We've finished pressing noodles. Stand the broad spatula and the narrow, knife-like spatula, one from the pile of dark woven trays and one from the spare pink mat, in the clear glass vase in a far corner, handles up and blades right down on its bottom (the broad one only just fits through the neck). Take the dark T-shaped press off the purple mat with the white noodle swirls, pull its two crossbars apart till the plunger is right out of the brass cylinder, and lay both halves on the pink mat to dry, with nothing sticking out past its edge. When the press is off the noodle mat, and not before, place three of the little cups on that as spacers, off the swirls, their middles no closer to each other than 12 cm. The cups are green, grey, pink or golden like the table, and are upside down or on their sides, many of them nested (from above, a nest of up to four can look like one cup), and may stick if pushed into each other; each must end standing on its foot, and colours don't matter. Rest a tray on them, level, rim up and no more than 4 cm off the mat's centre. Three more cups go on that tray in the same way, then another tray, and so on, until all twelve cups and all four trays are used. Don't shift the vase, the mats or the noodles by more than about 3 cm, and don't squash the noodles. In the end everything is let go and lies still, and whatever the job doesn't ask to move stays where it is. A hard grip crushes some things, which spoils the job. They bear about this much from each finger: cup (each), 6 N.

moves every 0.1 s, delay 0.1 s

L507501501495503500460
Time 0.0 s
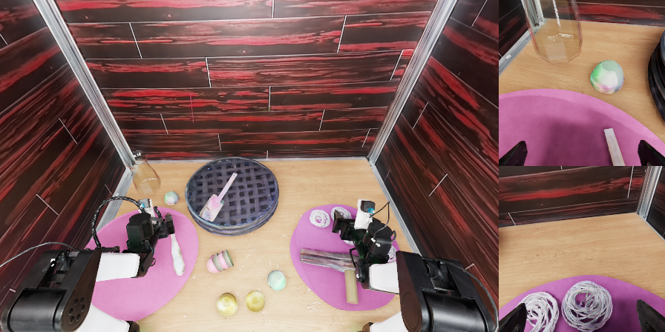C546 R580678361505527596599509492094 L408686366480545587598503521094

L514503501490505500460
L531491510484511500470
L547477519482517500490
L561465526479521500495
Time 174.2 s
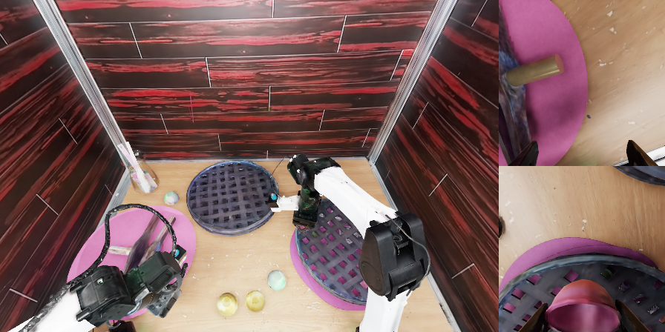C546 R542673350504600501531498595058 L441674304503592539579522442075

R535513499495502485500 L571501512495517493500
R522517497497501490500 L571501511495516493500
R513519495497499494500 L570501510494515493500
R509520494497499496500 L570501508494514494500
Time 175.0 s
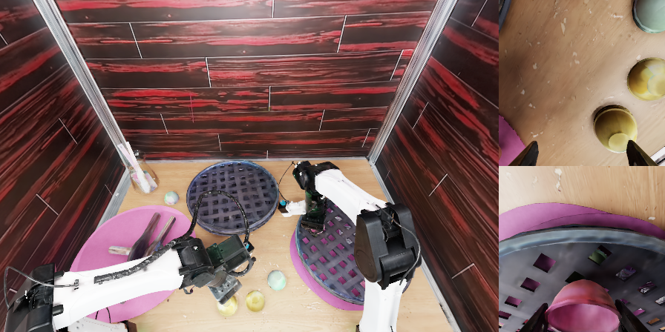C546 R549683350515599497534498594058 L481679311512597523561511421075

R506505494498499497500 L565505503492511497500
R506503494497499497500 L563505502491511498500
R506501494498499497500 L559505502491510498500
R506501494498499498500 L552505501492509499500
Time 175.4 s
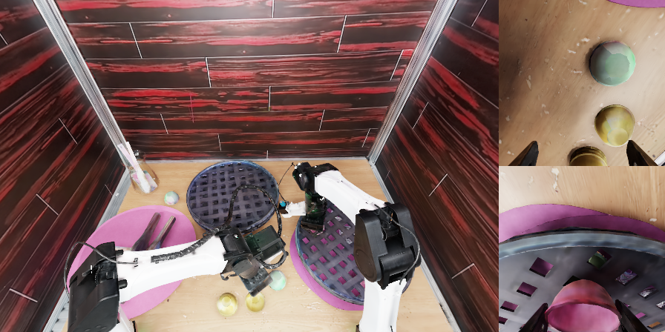C546 R550684350515599497534498594058 L503681314517597516554505416075

R506500494498499498500 L537504498493507500500
R505500495498499498500 L526503495494506501500
R504498496 L512502492495505501500
R503498496 L505503492496504502500
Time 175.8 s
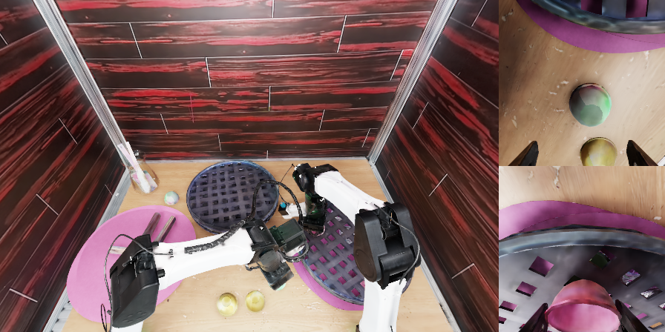C546 R550684350516599496533498594058 L514681316519597513550502414075

R503498496498500499525 L501503491496503502500
R502498497499500500525 L501503492497503502500
R501498498499500500513 L502503492497502501500
L502504493497502501500
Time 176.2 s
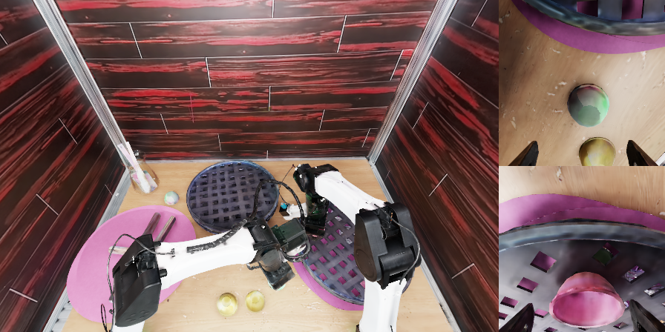C546 R551684349517598494533500594082 L513681316519598512550501413075

L502503494497502501500
R499499501 L501502496
R499499502 L500501498
R499499502
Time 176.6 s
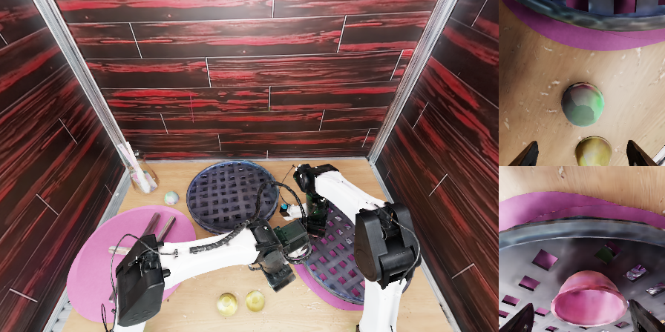C546 R551684348517598494533500594082 L514682314518598509548500412075

R499499502
R499499502
R499499502
R499499502
R499499502
R499499501
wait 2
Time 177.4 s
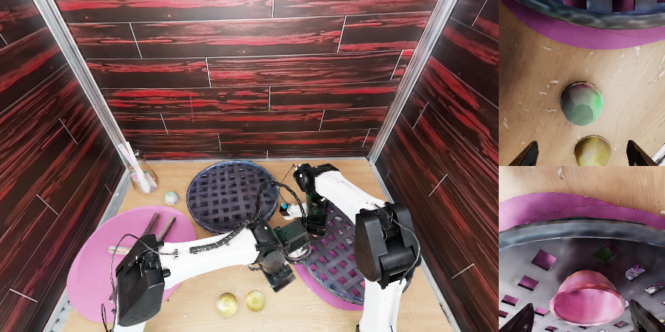C546 R551684349517598494533500594082 L514682314518598509548499412075

hold
R500496499 L501504501501500499500
R500492497499500500500 L503508502
R500483498 L503519502501500498500
R499474498 L502530501
R500469501503505501500 L500538501
R503468503506509502500 L503538502
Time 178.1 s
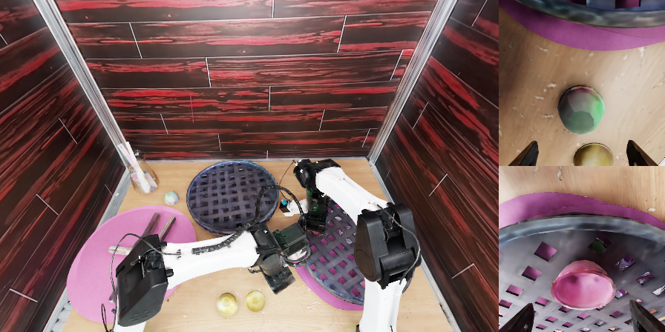C546 R551678350517598496533498594082 L513689314518598509548499412075

R511470509514521506500 L505533504
R519469517523530510500 L506529505501500499500
R528472523530539514500 L505521505
R531477526534543517500 L503517504
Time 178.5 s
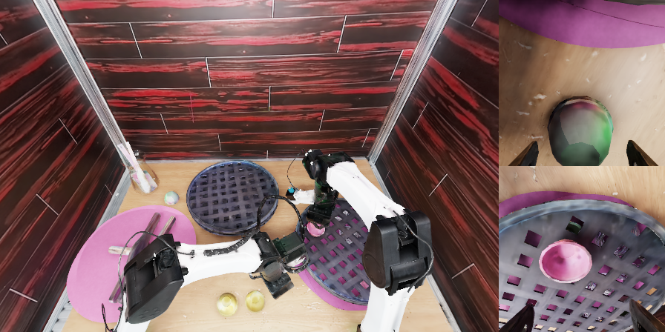C546 R557669353513599509554486583082 L515697314518598509548499412075

R529485527533541517500 L501511503
R527488528532537517500 L499508502
R518491525526527514500 L498507501
R512492521521519511500 L497507501
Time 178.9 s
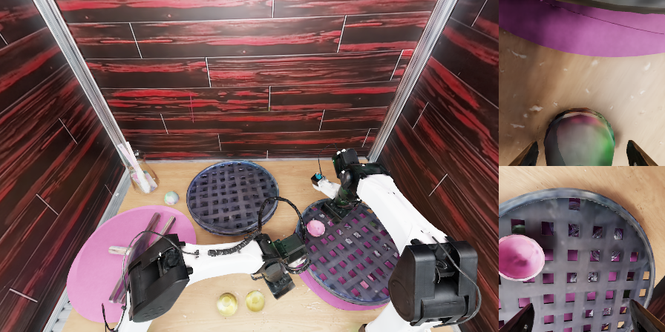C546 R569666355510595531582475551082 L516698315519598509548499412075

R503493518515511508500 L497507501
R498495514510506506500 L497506500
R497496511507504504500 L497506500500500501482
R497497509506503503500 L498504501500500501482
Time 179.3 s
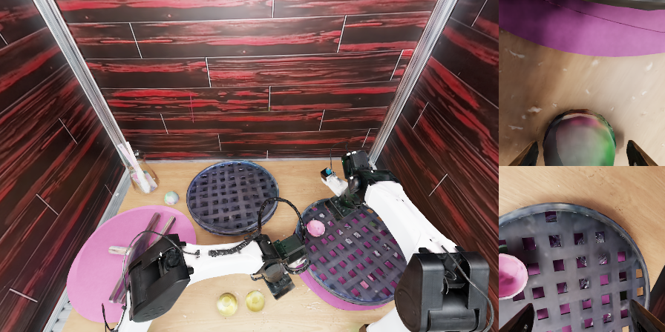C546 R570665358509592538587474542082 L515700314519598509547499412067

R497497507505502503500 L499502501500500500490
R497497507505502503500
R498498505504501503500
R498498503503501502500
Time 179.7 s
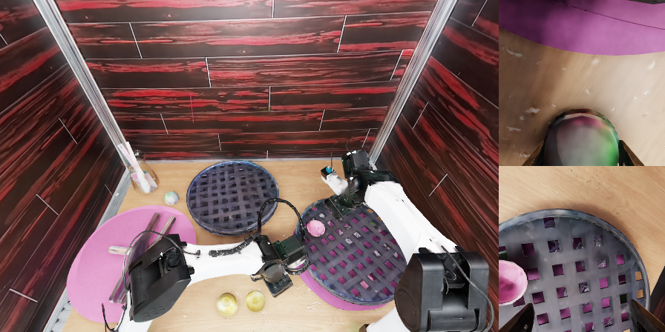C546 R569665360508591540588474540082 L515700314519598509547499412059

R499498502
R500498501
hold
hold
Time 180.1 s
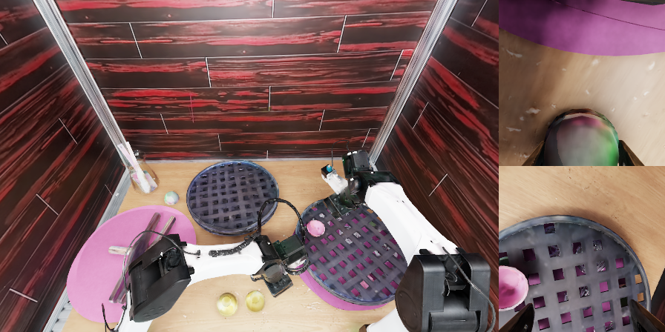C546 R569664360508590542588474539082 L515700314519598509547499412059

L498497499
L497493499499499501500
L496486498
L495479498499500502500
L496467498
L499456500
L505452502502500497500
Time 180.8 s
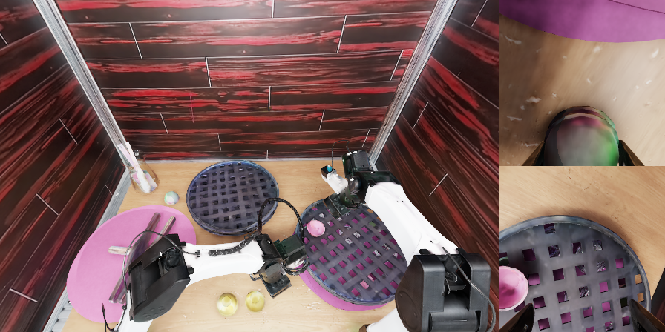C546 R569664360508590542588474539082 L513697314515599507547500412059

L505452503502499496500
L502461502502499496500
L502468501502499496500
L502474501502500496500
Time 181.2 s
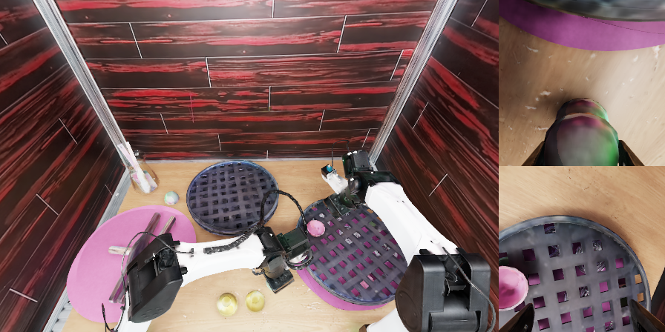C546 R569664360508590542588474539082 L514691314515599508547500412059

L503476501502500496500
L503476502502499496500
L504476502502499496500
L504478503502499495500
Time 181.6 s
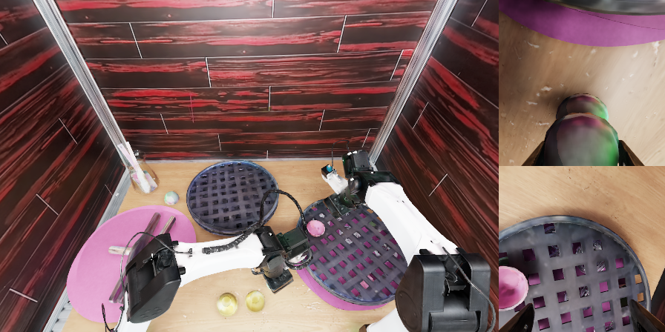C546 R569664360508590542588474539082 L514689314515599508547500412059

L503484502502500496500
L501494500
hold
L500504500
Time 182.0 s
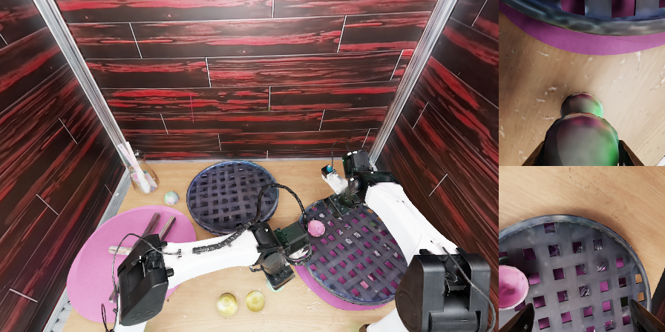C546 R569664360508590542588474539082 L515684315519598510547499412059

L500504500
L500504500
L500504500
L500504500
L500504500
L500504500
L500504500
L500504500
L500503500
L500503500
L500503500
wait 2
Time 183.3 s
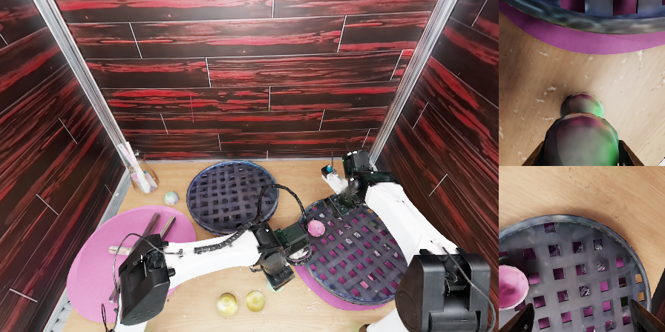C546 R569664360508590542588474539082 L515685315519598509547499412059

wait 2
R492499496499505507495 L503494504502495494500
R484498491497510514495 L506489507504490488500
R469492483494518527500 L505476511507482476500
R456487476491524536500 L504458516510476465500
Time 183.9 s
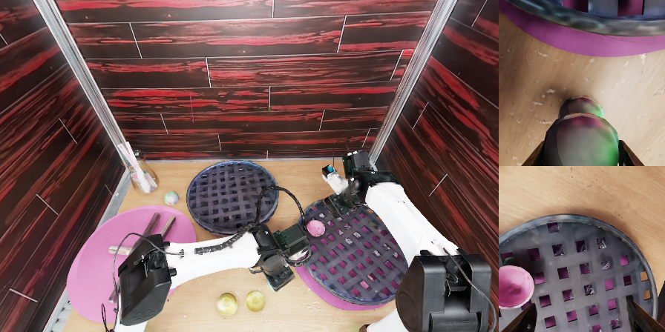C546 R567664358503592540593483533078 L514688314522597511552497415059

R446480472487530543500 L503440521513471453500
R438474470483532547500 L505431528515468446500
R435472469478533548500 L504432530513467442500
R435472466473534548500 L504433530511468440500
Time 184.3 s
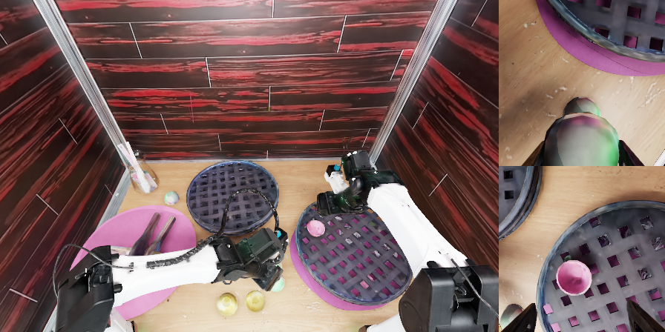C546 R552659350476591533597524504078 L510677316553580529569479431059

R435472465467533546500 L502431529508471438500
R435470464462531544500 L499425528507473435500
R436469465458529541500 L496420526507477432500
R437469465455526539500 L491416524507480430500
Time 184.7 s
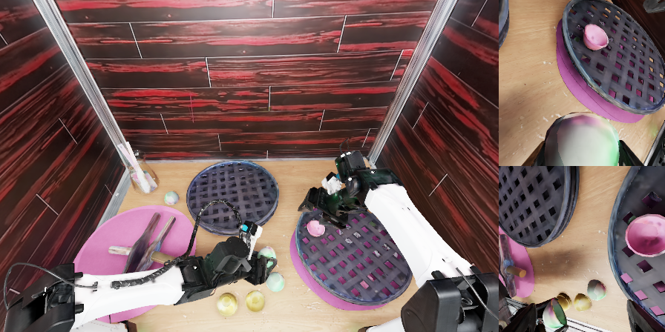C546 R534652341447583518574556464078 L507668321575546548566445449059

R443472468456521533500 L491423522507484436500
R448474471458517528500 L491429521507487441500
R460481478467511520500 L499443520506491454500
R470486485475507514500 L503455517506493465500
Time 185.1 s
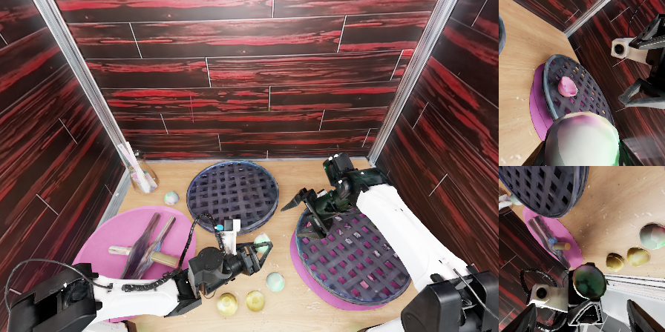C546 R520646333427568503548555432078 L506659327580509559540419458059

R482492492484504509500 L504459513506495475500
R488496496489502506500 L504462511506497482500
R491498499493500504500 L502464508506498486500
R492499499495499503500 L500470505505498489500
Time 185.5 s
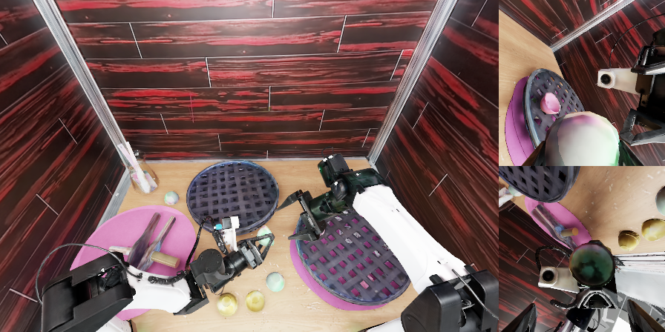C546 R517643331423564499542550425078 L509654330579496561529414458059

R493500500496499503500 L498478504504498492500
R493500500496499502500 L498482504503498494500
R494500500497499502500 L498483503503498494500
R496499500 L498483503503498494500
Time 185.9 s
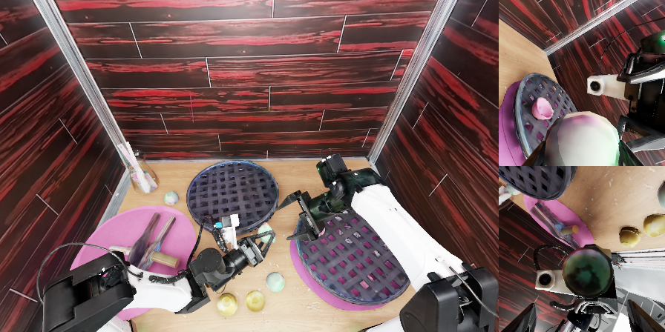C546 R515644331422562497542548423078 L509653330579494561527414457059

R499498500 L498485503503499495500
R500498501 L498489502502499497500
L498493501
L499496501
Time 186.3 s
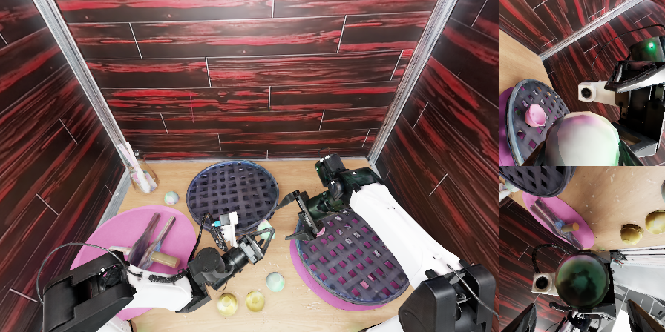C546 R515643331421561497541549423078 L509650331578490562524414456059

L499497500
L499497500
L499498500
L499498500
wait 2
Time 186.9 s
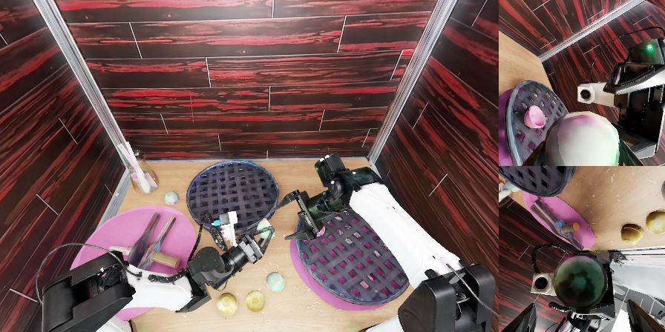C546 R515643331421561496541549423078 L508649331577489562523414456059

hold
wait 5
R496502501
R492504502500502500500
R483509503
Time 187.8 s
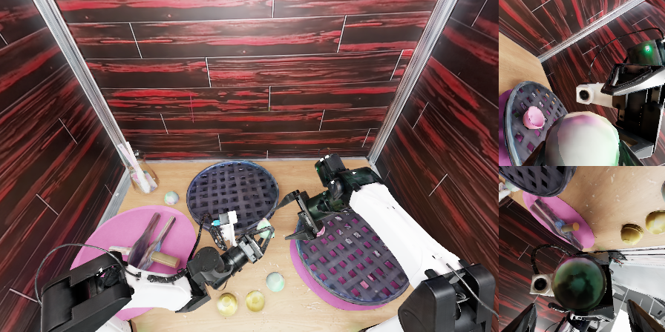C546 R514643332421561496541549423078 L508649331577489562523414455059

R476514502
R475517500501501499500
R477516501
R484513503502502499500
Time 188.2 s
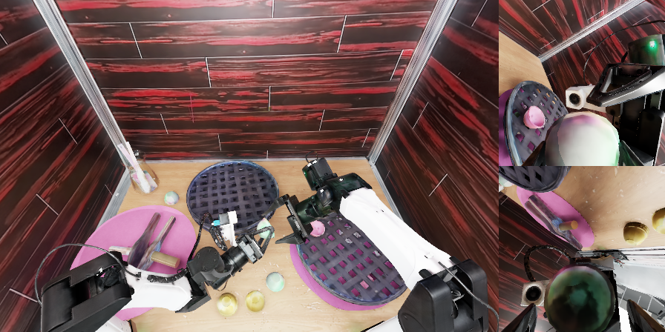C546 R507648330421561494543548424078 L508649331577489562524414456059

R489510503502503499500
R495506504502503499500
R498505504501503499500
R499503503
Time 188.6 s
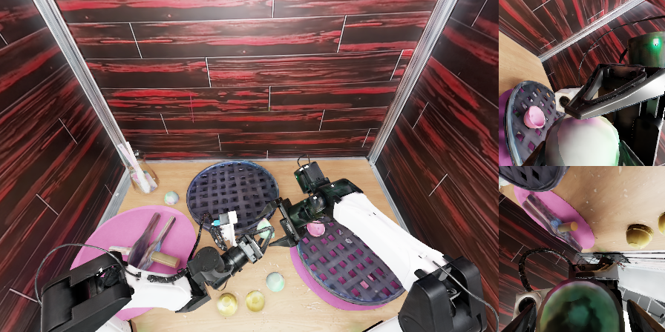C546 R504650330421561494543548424078 L508649331577489562524414456059

R500503502
R500503502
R500504502
R500503501501501499480
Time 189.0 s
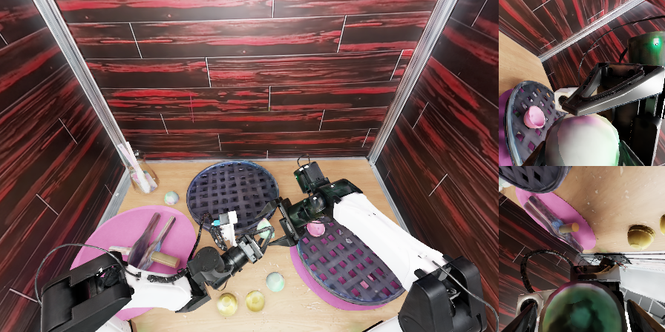C546 R504650331421561495542548423078 L508649331577489563524414456059

R500501500501501499480
R500499500501500500490
hold
R501498499
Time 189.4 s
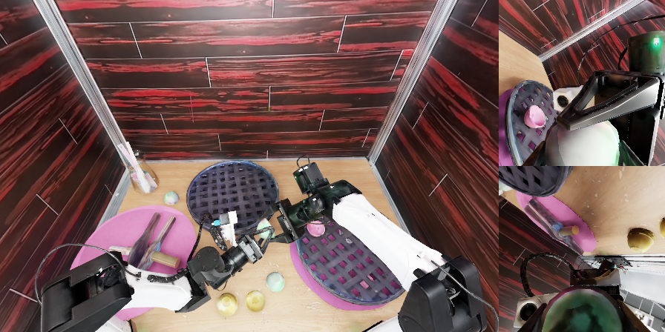C546 R504651331421562496542549423059 L508649331578489562524414455059

R501498499
R501498499
R501498499
R500498499
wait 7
R500500499500500500506
R500500499500500500506
R500500499500500500496
R500502500500500500493
R500503500
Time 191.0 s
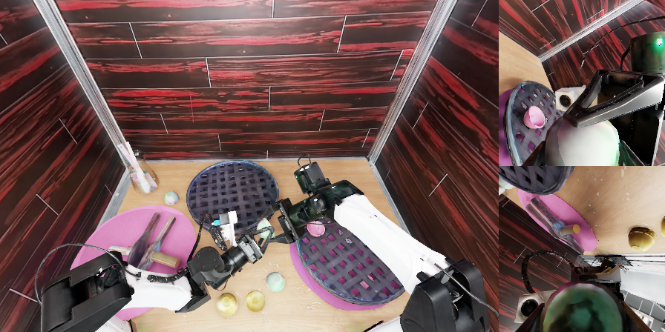C546 R504650331421561497542549424059 L508649331577489562524414455059

R500503500
R500503500
R500502500
hold
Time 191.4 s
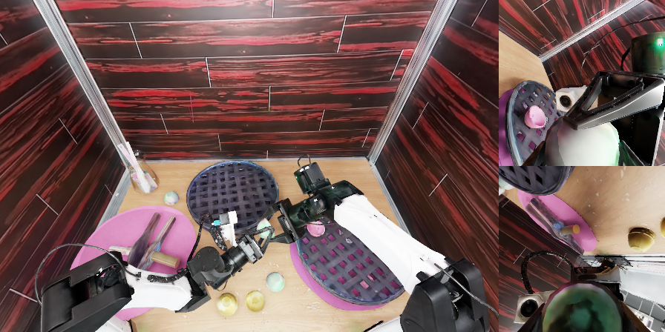C546 R504650331421561497542549424059 L508649331577490563524414456059

hold
hold
L500499499501500499517
L500498499501500499517
R501500501 L499499499501500499510
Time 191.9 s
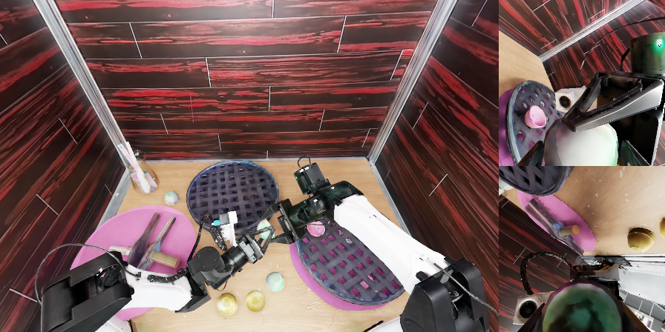C546 R504651330421562496542549423059 L508649331577489562524414455075

R501499501500499500500 L499500499
R509502504501499498500 L495504495499500501500
R517504507502500495500 L491507491
R538510509508504485500 L488520485494501511500
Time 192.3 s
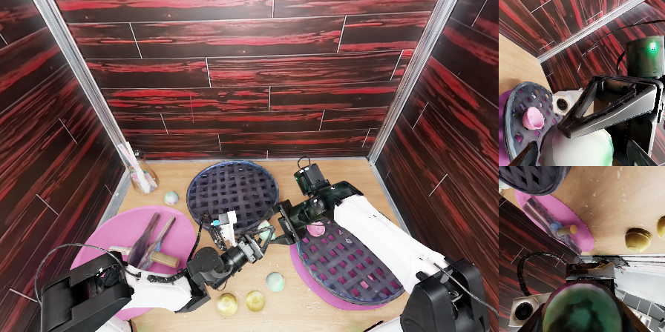C546 R506651330422563496543549424059 L507649331577489563524414456075

R556515510514507475500 L488529482490503519500
R576520501521510462500 L494541479482506533500
R590521490525511453500 L499557478476508546500
R599524482526511446500 L505567477470510556500
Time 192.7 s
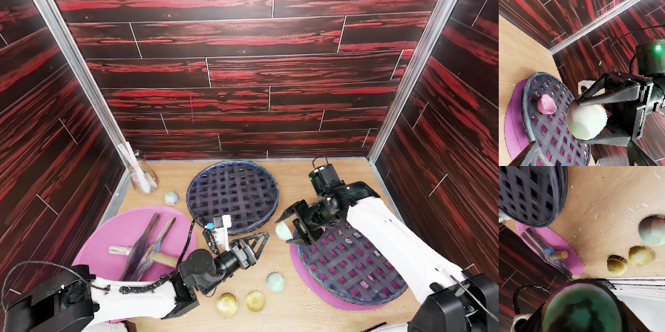C546 R523656330442581513551548428059 L504652327579509561538415463075

R604525483525511442500 L506571474467512561500
R607526485524511440500 L501576470463513565500
R608523485523511438500 L496579467460513569500
R603520485521511439500 L490580463458513571500
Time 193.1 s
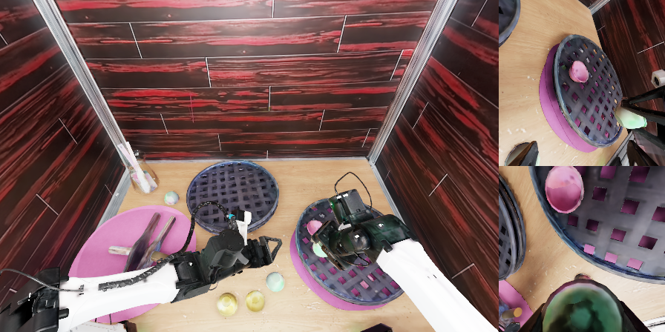C546 R551665320492593536567532432059 L511661324569555547570433476075

R597515486521511441500 L484576460457513572500
R580516491518511452500 L483565461460512567500
R565518494516510461500 L481554463463510562500
R543517501512508474500 L479540468470508548500
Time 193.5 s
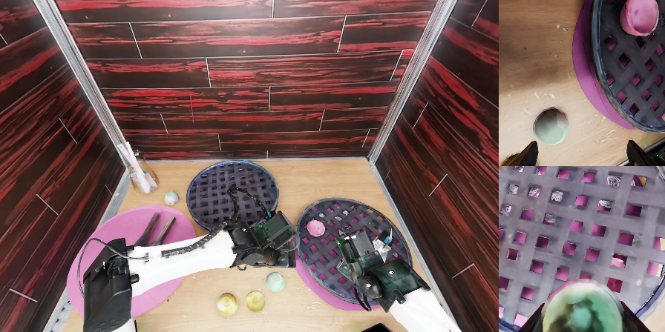C546 R574676311537581546572507431059 L520677321531593519594472482075

R528517505510507483500 L476527471477506536500
R517511508508505490500 L468514474484503525500
R511508509508505493500 L473506480490502517500
R509504508507504495500 L477505483492502513500
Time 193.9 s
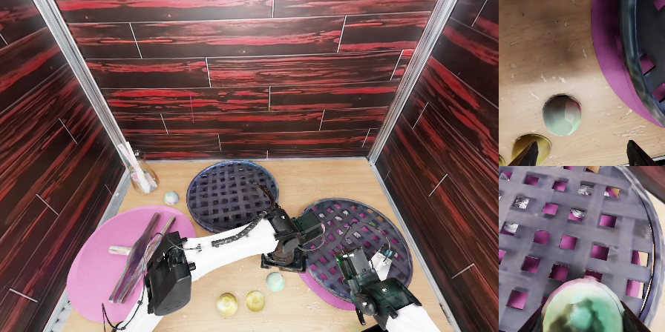C546 R579684310547575547571500430059 L519682318510599505598491481075

R508503507506504495500 L482505486494502511500
R507501506505504496500 L486505488495501509500
R507499505505504496500 L487506489495501508500
R507497504504504496500 L488507490495501507500
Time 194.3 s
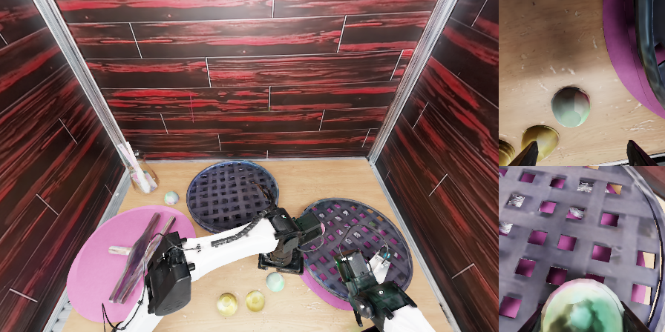C546 R580687311547574548571500430059 L516682316506600503598495481075

R507496504504504496500 L491506492496501506500
R507495503504504496500 L494503496498500504500
R507495503504504496500 L497500498
R507495503503504496500
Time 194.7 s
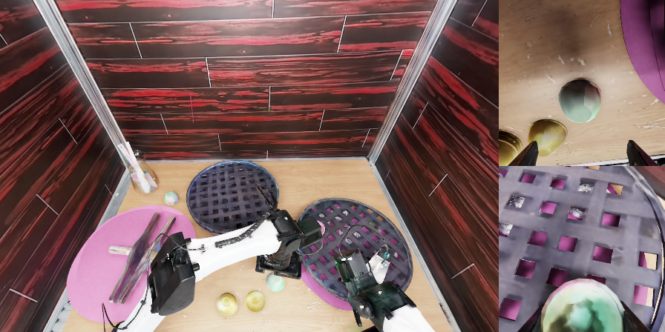C546 R580687311548573548571500429059 L514684314500600499598500480075

R506496502503503497500
R504497502502502498500 L501498501
R502498501 L501499501
R501499501501501500524 L501499501
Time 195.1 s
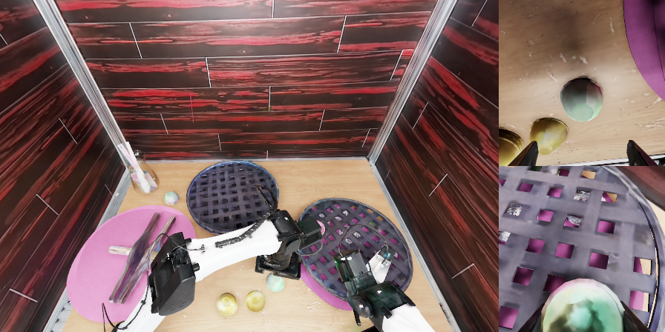C546 R581686311551571549569499428059 L514683314500600499598500480075

R500500500501501501524
R500500500500500501513
hold
hold
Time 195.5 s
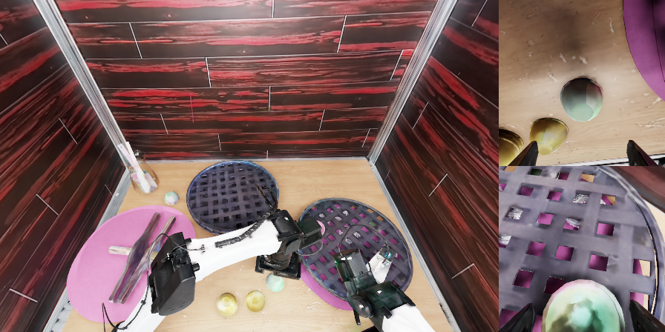C546 R582685312552570549569500427082 L514683314500600499598500480075

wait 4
R498501499
R498501499
R498501499
R499501499
hold
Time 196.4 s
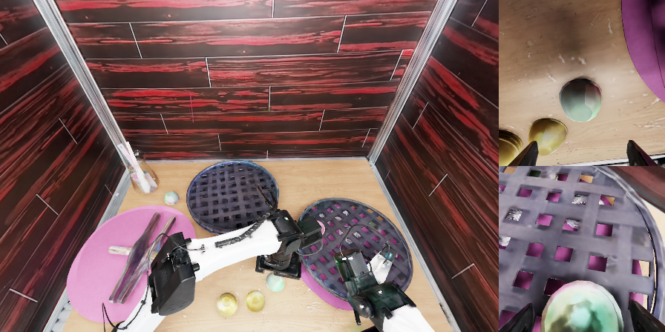C546 R582685312551570549569501427082 L514683314500600499598499480075

hold
hold
hold
R501498498 L501503501501500499500
R501495496499501499500 L503508501
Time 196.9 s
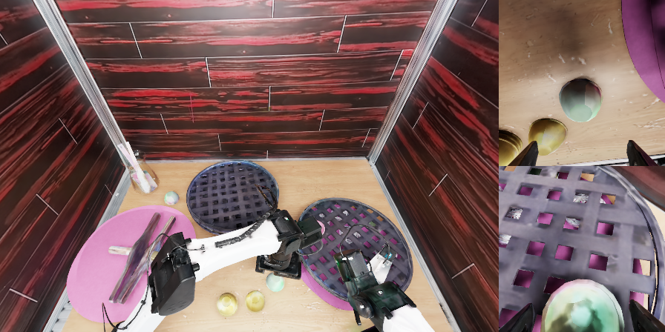C546 R582686311551571549569500427082 L514684314501600500598499480075

R499486496498500499500 L502519500
R497477496497499499500 L501527500501500499500
R493467501494493502500 L499534499
R491464501490488503500 L500534501
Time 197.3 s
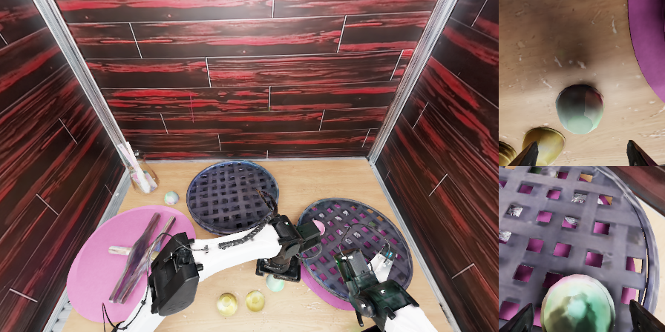C546 R581680311550572548571498429082 L513691313500600499598500480075

R494462504485484505500 L503528502501500498500
R498462506482482507500 L504524503
R502468507483486506500 L503519502
R501476507487488505500 L500519501
